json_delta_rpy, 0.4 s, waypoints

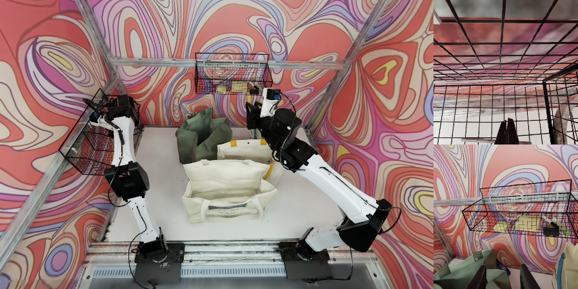R 398 -62 472, 95 30 1, 29 -94 -16, 35. L 424 535 275, 12 73 -68, 99 -9 7, 0. Camera -119 80 886, 63 -2 -78, -1 -100 1

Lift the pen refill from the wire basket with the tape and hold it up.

{"right": {"position": {"x": 0.0, "y": 0.0, "z": 0.3}, "rotation": {"roll": 0.1, "pitch": -0.1, "yaw": 0.0}}, "left": {"position": {"x": -1.5, "y": 0.3, "z": -2.4}, "rotation": {"roll": -1.0, "pitch": -1.5, "yaw": -0.9}}}
